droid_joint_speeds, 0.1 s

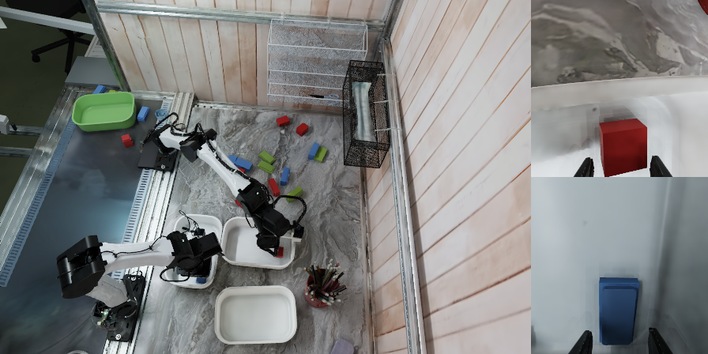R joints 30 85 47 -47 -1 -61, 217 -178 45, 7 7 -99, 100 0 7, 41. L joints -40 146 129 -48 2 -39, 453 -78 37, 31 -29 -91, -6 -96 29, 41. Camera 451 -510 1233, -4 51 -86, 100 8 0

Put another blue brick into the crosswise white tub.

[0.00, 0.00, 0.00, 0.00, 0.00, 0.00, 0.57, 0.00, 0.04, 0.09, -0.03, 0.00, -0.01, 0.57]
